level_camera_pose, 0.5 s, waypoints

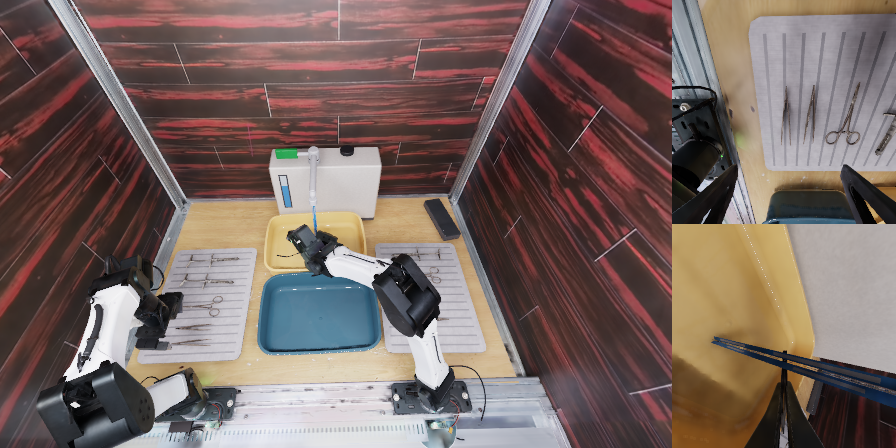R -33 773 562, 14 58 80, 35 -78 51, 5. L -436 767 273, 0 100 -1, -3 1 100, 94. Camera 894, 0 77 63, 100 0 0
R492693390514558580535422551005 L391692318500600499497501600094

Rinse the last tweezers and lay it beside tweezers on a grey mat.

R493694390515559579534422552000
